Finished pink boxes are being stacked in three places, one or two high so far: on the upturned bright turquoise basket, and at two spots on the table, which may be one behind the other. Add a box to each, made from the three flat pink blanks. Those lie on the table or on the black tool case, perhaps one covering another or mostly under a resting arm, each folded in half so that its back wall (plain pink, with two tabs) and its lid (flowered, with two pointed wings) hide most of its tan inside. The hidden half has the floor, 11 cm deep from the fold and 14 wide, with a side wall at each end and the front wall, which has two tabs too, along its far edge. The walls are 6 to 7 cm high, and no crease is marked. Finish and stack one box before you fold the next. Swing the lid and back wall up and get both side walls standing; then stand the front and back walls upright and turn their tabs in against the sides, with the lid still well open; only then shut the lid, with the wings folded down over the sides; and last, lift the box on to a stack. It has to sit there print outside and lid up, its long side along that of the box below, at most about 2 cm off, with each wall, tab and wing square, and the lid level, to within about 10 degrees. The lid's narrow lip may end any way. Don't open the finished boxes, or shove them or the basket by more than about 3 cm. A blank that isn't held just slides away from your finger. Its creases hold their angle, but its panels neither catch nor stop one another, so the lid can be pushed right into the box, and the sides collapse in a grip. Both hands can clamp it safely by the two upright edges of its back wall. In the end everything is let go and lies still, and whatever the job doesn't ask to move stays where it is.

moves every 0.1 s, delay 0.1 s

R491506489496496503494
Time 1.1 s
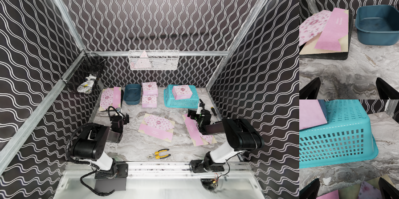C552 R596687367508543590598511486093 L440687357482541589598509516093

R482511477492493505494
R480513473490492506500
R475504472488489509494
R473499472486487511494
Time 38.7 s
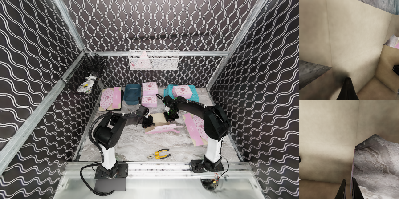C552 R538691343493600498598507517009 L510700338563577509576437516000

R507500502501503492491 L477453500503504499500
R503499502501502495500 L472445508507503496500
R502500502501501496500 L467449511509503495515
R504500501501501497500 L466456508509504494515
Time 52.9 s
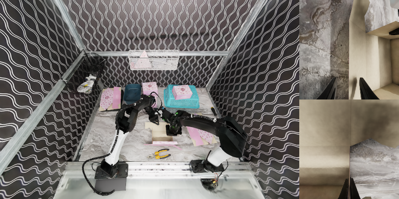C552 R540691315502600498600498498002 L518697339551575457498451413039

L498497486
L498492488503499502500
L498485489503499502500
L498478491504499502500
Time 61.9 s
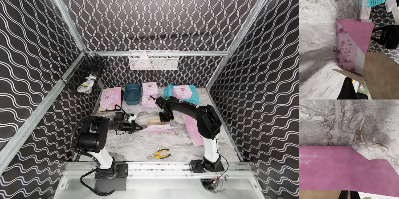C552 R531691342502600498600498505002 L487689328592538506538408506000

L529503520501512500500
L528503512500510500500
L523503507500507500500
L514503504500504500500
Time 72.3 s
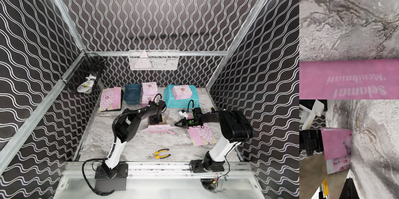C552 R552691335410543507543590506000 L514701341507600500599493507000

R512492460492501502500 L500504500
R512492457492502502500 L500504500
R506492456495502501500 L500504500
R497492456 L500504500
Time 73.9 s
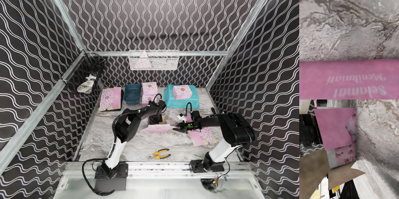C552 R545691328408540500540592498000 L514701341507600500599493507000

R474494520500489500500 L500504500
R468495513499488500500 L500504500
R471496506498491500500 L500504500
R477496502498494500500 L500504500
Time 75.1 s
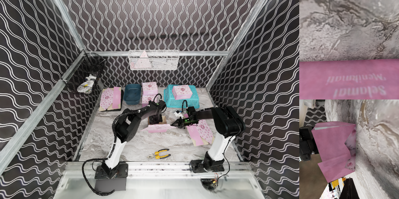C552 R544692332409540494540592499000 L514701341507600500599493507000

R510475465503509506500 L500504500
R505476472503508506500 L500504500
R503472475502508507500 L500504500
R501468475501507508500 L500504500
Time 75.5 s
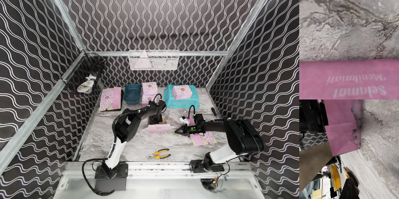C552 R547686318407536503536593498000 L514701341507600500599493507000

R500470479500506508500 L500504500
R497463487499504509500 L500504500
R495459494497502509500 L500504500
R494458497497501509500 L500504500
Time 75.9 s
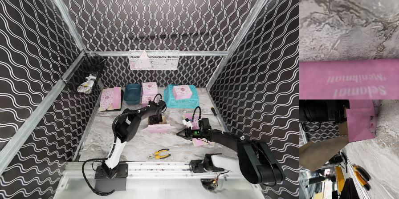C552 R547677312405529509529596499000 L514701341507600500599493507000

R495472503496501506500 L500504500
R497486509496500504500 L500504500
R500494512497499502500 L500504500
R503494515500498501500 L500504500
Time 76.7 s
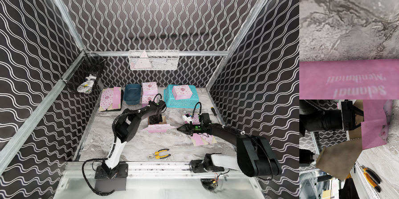C552 R548671319403524506523597494000 L514701341507600500599493507000

R490493519503492501500 L500504500
R486492519503492501500 L500504500
R480492516502491501500 L500504500
R476492514502490501500 L500504500
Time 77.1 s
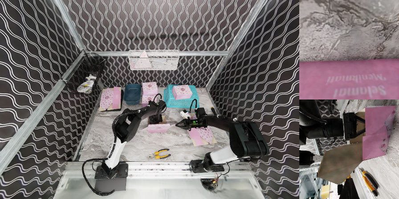C552 R546671326403524500524597497000 L514701341507600500599493507000

R482492508501492501500 L500504500
R483492506501495501500 L500504500
R485492505500497501500 L500504500
R483492505 L500504500
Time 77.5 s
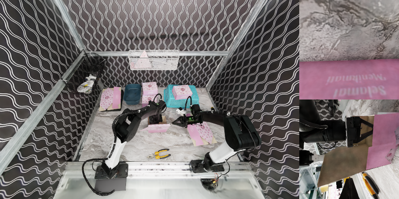C552 R540671329403523493523597500000 L514701341507600500599493507000

R484492507 L500504500
R487493504 L500504500
R489495501 L500504500
R490497497 L500504500
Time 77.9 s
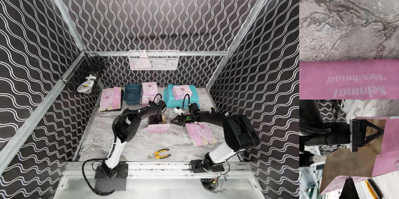C552 R536670331403522492522597501000 L514701341507600500599493507000

R492498495 L500504500
R494497494 L500504500
R496494497 L500504500
R496493499503500499500 L500504500
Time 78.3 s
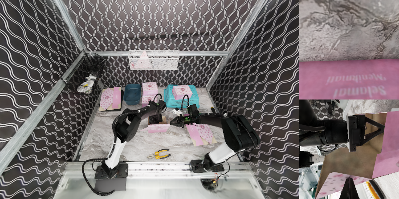C552 R535671329403522491522598498000 L514701341507600500599493507000

R497493501503500499500 L500504500
R497494500503500499500 L500504500
R497494500503500499500 L500504500
R497494500503500499500 L500504500
R498495501 L500504500
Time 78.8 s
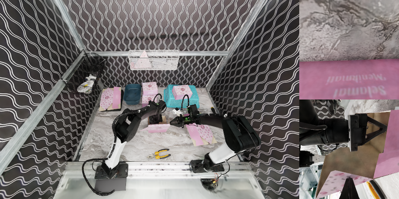C552 R534671329403521491522598499000 L514701341507600500599493507000

R499497502 L500504500
R499499502 L500504500
L500504500
R499498501 L500504500
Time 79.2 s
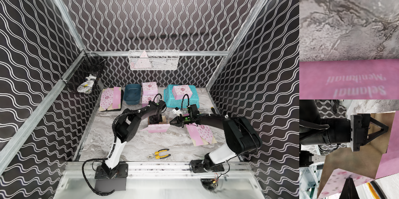C552 R534670329403522491523597500000 L514701341507600500599493507000

R500498501 L500504500
R500498501 L500504500
L500504500
L500504500
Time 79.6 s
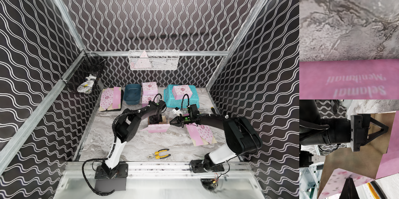C552 R534670329403523491523597500000 L514701341507600500599493507000

L500504500
L497492497
L495480494
L494468493
L493456492
L495442494
L498430498503500495500
L499423498504500493500
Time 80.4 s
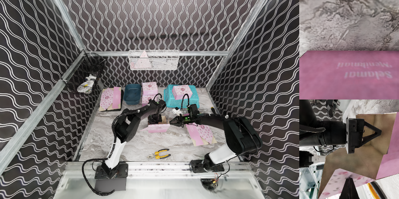C552 R534670329403523491523597501000 L512696338503600496600497507000

L498437496504500493500
L488446499503501487500
L477453503502501481500
L476460505502501481500
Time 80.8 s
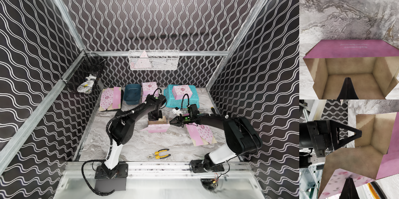C552 R534670329403523491523597501000 L510682338509600498599492508000

R506501507500500496500 L474465505505501477500
R511502514501500493500 L478471500507503473500
R514501526500500490500 L477475493507504470500
R517505530498501487500 L475473496509503467500
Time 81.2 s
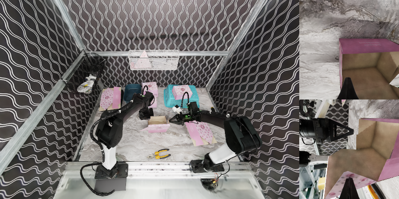C552 R535666333403525492524597506000 L498679338524597496596477513000

R506505524495501481500 L476471501512503465500
R496501518495501475500 L478472500513504465500
R488496510495502471500 L479472499514505465500
R484495506495502469500 L479472498514505465500
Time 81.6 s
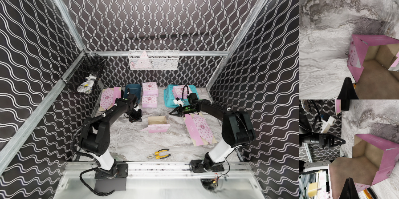C552 R535661345408540495539591510000 L484678336548588499586453518000

R484505501493505468500 L485473492515504466500
R484514500492507467500 L492473486516503467500
R485524497492508466500 L498474477517503468500
R485528497493508465500 L498472476518502468500
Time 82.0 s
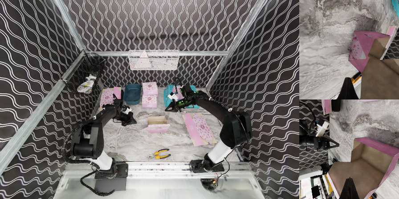C552 R527655346422562496561578514000 L475679332569572503570432521000

R489529497494508466500 L501472471518500469500
R492528497496508467500 L504471467518499470500
R500527498496508473500 L508471473518500476500
R504530498496508475500 L509469473518499478500
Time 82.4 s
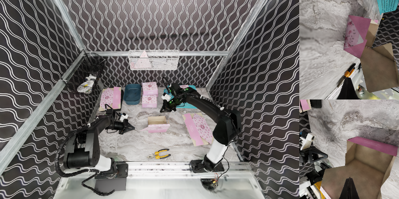C552 R518658345441581497580559512000 L473678320584553509551416520000

R506533498496507475500 L509470471517498479500
R504534499497506475500 L509473464516497478500
R503534497498505476500 L520469482515498480500
R504533496499505476500 L531465501514500482500
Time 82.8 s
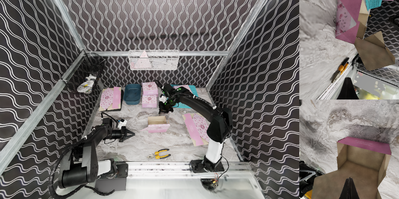C552 R517664345458591498590542510000 L475676309591539515537409517000

R506532496499505476500 L539460518514501484500
R506526498499505481500 L530461522512500486500
R507536498499505480500 L516471513510499488500
R507545498500505479500 L506480502509499491500
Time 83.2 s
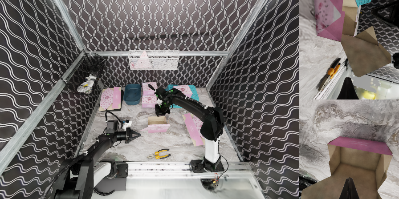C552 R515670343473596499596527510000 L485673309594529516527405513000

R504553498500504477500 L503488492509500494500
R501558498500504481500 L503487493509501495500
R500557500500504486500 L502485497510502496500
R501548502501505490500 L502484500510503497500
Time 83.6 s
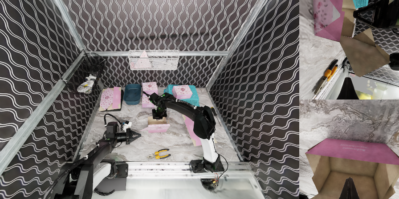C552 R513683342488599498599512510000 L486673307595526519523404515000

R506547500501505492500 L502485500510503497500
R509548497500504493500 L502485499510503497500
R511546495499503494500 L502485499510503497500
R510541496499503494500 L502487498508503498500
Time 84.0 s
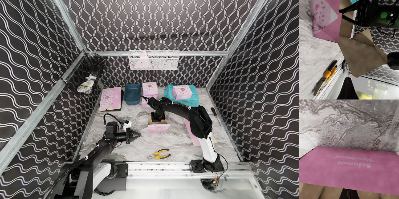C552 R513692342491600500599509509000 L486672308595525520523403512000

R509531497500503495500 L501491503505503498500
R510524496500503495500 L500496510502502499500
R511520495499503494500 L496499513502502499500
R510516495499503494500 L493498515504503500500
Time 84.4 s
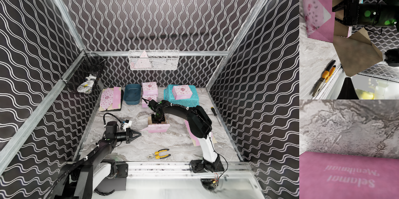C552 R513698342491600500599509509000 L486671308596523519521403510000

R510514496499503494500 L492495517505505500500
R510514495499502494500 L493496519504506500500
R510514495499502494500 L496497520502507500500
R511514495498502494500 L499499520501507499500
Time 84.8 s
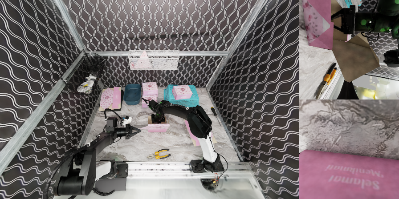C552 R513698342491600501599509508000 L485670315596522516521403506000

R510513495498502494500 L504499521500508499500
R507510496498502496500 L507498522500508499500
R505508497499501497500 L514498520500509499500
R504506497 L518498515500509499500
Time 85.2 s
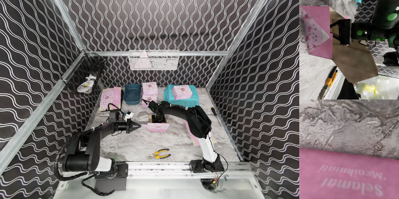C552 R515700341493600501600507507000 L486670323597522509522403504000

R504506497 L515499508499507499500
R504505497 L513498507499505499500
R504506497 L512497508499503499500
R504506497 L513497510
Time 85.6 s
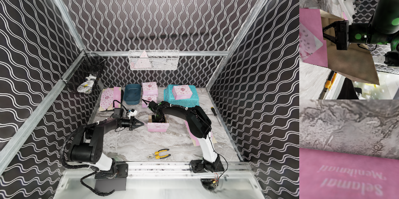C552 R515700341494600501600506506000 L491670326598522502522402502000

R504506497 L512497511
R504506497 L507498510
R504506497 L506499507
R504506497 L506501504
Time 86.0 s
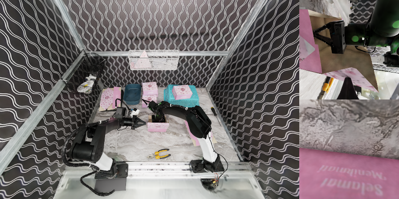C552 R515700341494600501600506506000 L494669327598521500521402501000

R504506497 L507503502
R504506497 L506505499
R504506497 L504507497498499502500
R504505497 L502506499498499502500
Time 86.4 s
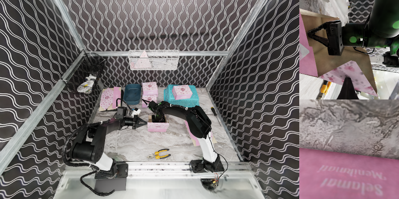C552 R515700341494600501600506506000 L496668327598520499520402501000

R504506497 L501504500
R504506497 L500504501
R504505497 L500504501
R504506497 L500504501
